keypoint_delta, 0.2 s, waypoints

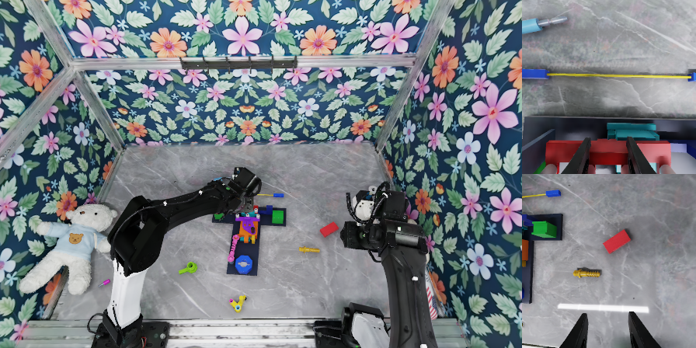R 237 704 338, -18 88 45, 98 21 -1, 37. L -82 823 523, 5 86 51, 100 -2 -5, 33. Camera 883, -1 78 62, 100 1 0

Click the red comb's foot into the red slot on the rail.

R500501500494498499503500500 L507500499489501500510499501
